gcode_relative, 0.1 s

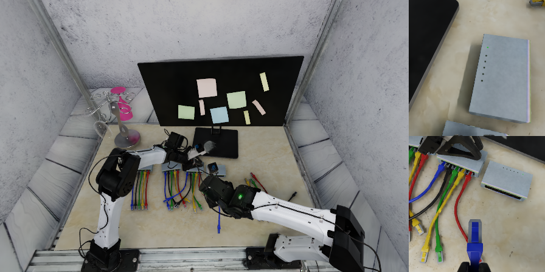R 215 -90 162, 65 19 -74, 32 -95 4, 6. L 409 -28 56, 11 -77 -63, -99 -16 1, 14. Camera -146 -47 877, 67 -1 -74, -1 -100 -1

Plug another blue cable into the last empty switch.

T1 G91 G1 X0.9 Y4.9 Z-14.2 A-0.3 B0.0 C-1.2 S0.0
